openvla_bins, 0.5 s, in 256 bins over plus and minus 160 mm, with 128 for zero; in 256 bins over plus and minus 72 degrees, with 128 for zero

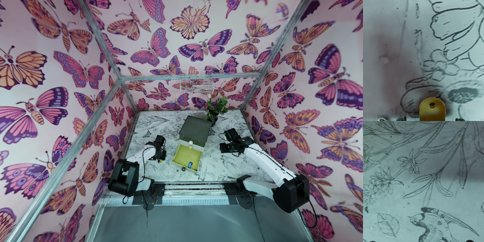R 323 204 800, 1 35 94, 100 -7 1, 70. L -162 288 873, 4 53 85, 99 7 -9, 36. Camera 877, -3 -63 -77

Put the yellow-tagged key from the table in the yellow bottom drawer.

128 127 129 128 128 128 192 129 130 134 130 129 127 102
